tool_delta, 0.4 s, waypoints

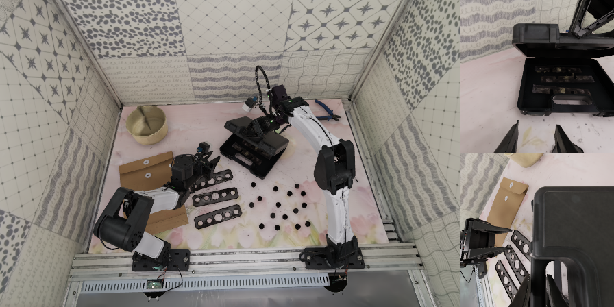R 44 812 566, -78 62 -4, 46 63 62, 17. L -85 859 494, 56 32 77, 81 -1 -59, 37. Camera 977, -2 86 51, 100 2 0

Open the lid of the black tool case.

R513508483511500508483 L548501579500525500483
